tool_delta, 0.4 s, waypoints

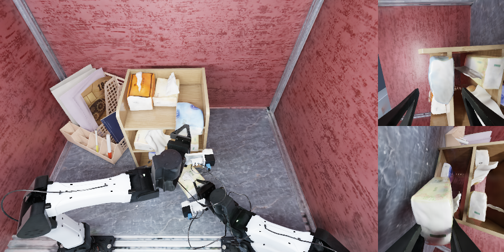R 28 793 346, -55 36 75, -21 -93 29, 40. L -13 554 417, 28 9 96, -5 100 -8, 78. Camera 905, 0 77 64, 100 0 0

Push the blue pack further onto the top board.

R500500500500500500494 L505500490500501500501
